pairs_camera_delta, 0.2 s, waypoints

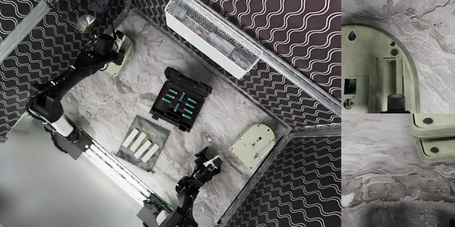R 217 218 1041, 60 -56 57, 67 74 1, 93. L -250 -314 1034, 30 -41 86, 87 49 -7, 13. Camera 1096, 0 -13 -99

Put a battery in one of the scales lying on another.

R: position x=+0 y=+0 z=+0 | L: position x=-1 y=-4 z=-4 rotation rx=+1.6 ry=+0.8 rz=-0.3 grip=-7
